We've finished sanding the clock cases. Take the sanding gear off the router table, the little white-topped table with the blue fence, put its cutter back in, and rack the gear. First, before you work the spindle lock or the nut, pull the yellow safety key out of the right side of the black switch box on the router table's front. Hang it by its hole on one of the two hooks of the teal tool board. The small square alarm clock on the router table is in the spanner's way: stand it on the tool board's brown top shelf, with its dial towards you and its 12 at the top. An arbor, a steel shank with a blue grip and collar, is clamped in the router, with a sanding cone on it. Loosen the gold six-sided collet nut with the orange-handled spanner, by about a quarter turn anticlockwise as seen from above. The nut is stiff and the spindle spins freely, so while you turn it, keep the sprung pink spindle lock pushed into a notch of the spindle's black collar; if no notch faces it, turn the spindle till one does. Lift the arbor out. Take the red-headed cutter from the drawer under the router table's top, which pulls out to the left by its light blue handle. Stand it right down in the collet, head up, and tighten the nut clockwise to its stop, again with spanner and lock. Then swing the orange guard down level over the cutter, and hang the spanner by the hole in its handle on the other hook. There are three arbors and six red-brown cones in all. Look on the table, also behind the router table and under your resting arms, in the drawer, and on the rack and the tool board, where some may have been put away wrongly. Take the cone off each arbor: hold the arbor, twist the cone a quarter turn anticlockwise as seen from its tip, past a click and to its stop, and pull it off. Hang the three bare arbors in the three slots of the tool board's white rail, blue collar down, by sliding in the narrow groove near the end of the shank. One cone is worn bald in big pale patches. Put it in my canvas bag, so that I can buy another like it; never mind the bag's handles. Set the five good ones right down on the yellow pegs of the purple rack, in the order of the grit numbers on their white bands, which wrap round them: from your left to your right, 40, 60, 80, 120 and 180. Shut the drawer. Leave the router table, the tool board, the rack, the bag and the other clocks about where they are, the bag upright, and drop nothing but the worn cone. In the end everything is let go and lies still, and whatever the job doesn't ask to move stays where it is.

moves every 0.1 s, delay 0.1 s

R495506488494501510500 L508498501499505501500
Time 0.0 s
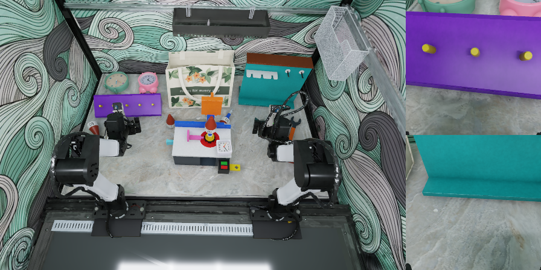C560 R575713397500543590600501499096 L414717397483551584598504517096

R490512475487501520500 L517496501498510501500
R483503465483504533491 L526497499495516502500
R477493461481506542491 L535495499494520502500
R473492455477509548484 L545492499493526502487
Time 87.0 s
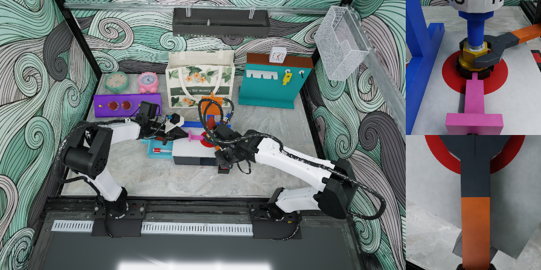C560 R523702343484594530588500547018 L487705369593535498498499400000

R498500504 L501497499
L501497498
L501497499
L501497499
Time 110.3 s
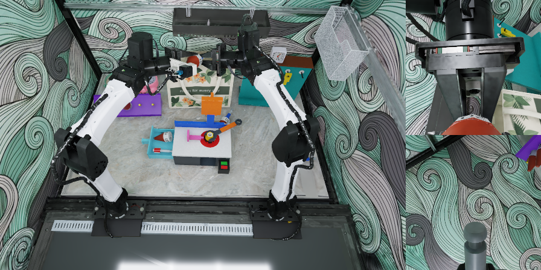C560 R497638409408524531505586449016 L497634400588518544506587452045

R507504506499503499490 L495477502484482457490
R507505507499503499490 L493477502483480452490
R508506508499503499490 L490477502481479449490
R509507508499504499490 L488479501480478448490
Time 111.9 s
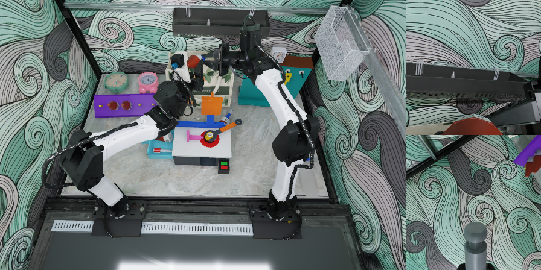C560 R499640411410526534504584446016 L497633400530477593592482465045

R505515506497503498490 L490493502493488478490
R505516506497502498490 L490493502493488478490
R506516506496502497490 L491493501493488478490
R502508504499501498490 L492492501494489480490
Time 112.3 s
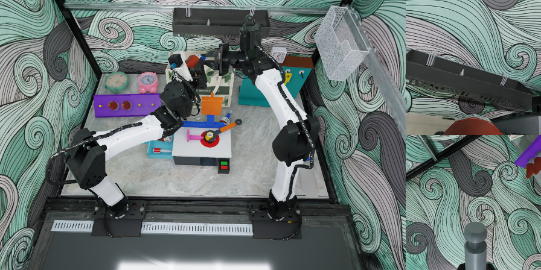C560 R500640412410526535504585447016 L496633400518481596590464476045

R498500503502500499490 L493491500496490482490
R498499502 L492488502500493486490
R498501502 L491486503503496490490
R500505503 L492489503503497494490
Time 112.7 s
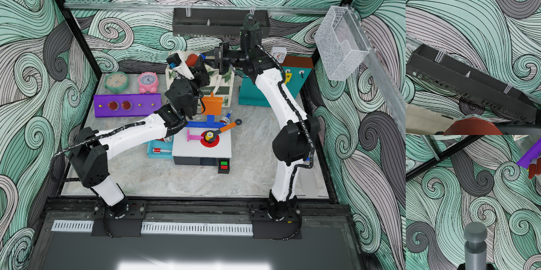C560 R500638412410525536503585448016 L496631400509483598586452484045

R500506503 L495491502503498495490
R500506503 L494491502503498495490
R500506503 L494491502503497495490
R500506503 L494491502503497495490
R500505502 L494491502503497495490
L497497502501499497490
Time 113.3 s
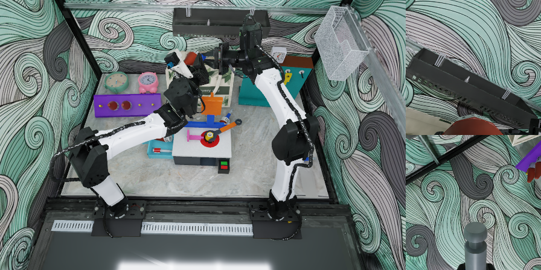C560 R500641414411527537504585447016 L495628400507480598584449484045

R500493497 L501507503
R500490496 L503511503497500503490
R500491496 L504511502497500503490
R500491496 L504511502497500503490
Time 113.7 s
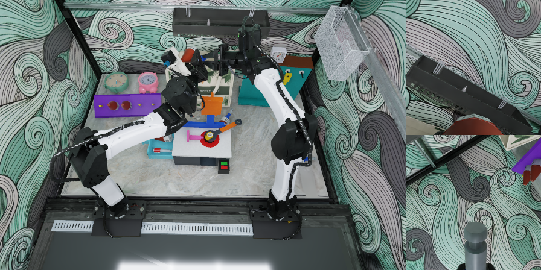C560 R500642414411528537505584446016 L493626400505478597582446483045

R500491496 L504510502498500503490
R500491496 L503508501498500503490
R500491497 L502506500
R500492497 L501504499
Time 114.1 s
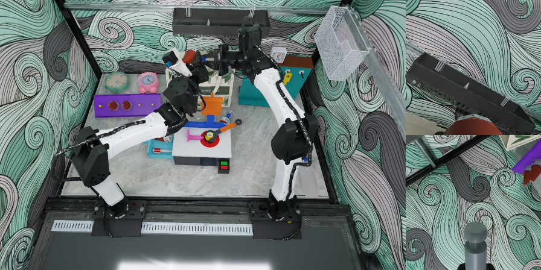C560 R500642414411528537505584447016 L494628401505479598583447484045

R500492497 L501502499
R500493497
R500496498
hold
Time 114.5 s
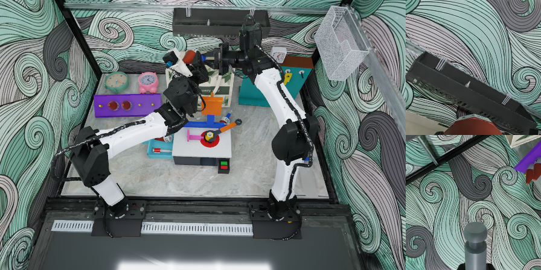C560 R500640414411527537504585448016 L494628401505480598584447485045

hold
hold
hold
hold
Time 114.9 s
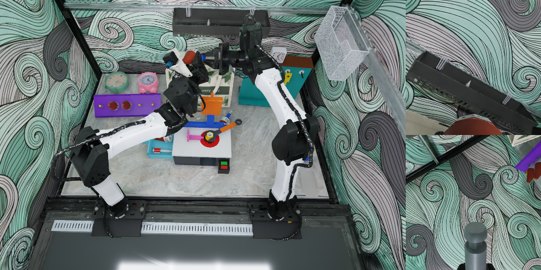C560 R500640413411526537504586448016 L494629401505480598584448485045

hold
R506509505497503499490 L494490495502500497490
R512516509494506498490 L490481491503499495490
R514522512493507497490 L489478489504499494490
R514528513491507496490 L488474488505499493490
R514527513492507496490 L489474487505499492490
R512526512493507496490 L490475486505500492490
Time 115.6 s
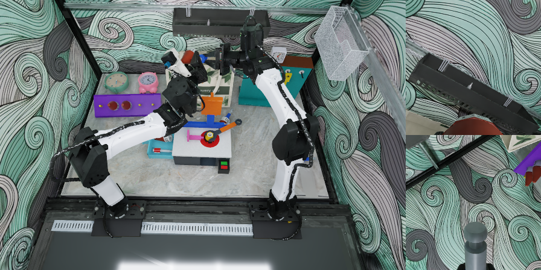C560 R501642415412528539503584446016 L493628400503480598583447486045

R509520511495504497490 L493486487502500496490
R507511510497502498490 L494495488500501499490
R507509510 L494496488
R506510510499500499490 L495494489
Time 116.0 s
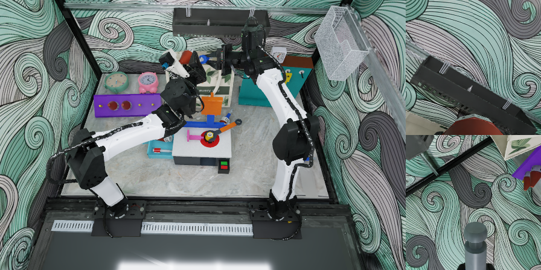C560 R503642416413529541503584445016 L491627399502480598583446487045

R501513511 L498488494502501498490
R497513511499501499490 L501483498504502497490
R497514511 L500483499504502497490
R499514511 L501483498504502497490
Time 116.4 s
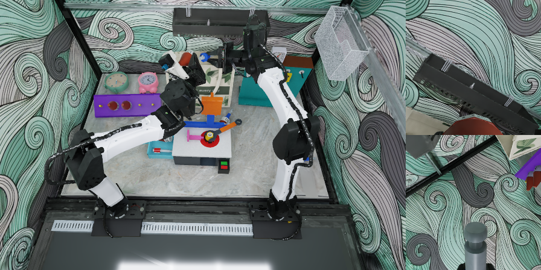C560 R504641416413528541502584446016 L491628398503480598583446487045

R499515511498502498490 L501483498504502497490
R500516511498502498490 L502483497504502497490
R500516511498502498490 L501483498504502497490
R500514509498502498490 L501483498504502497490
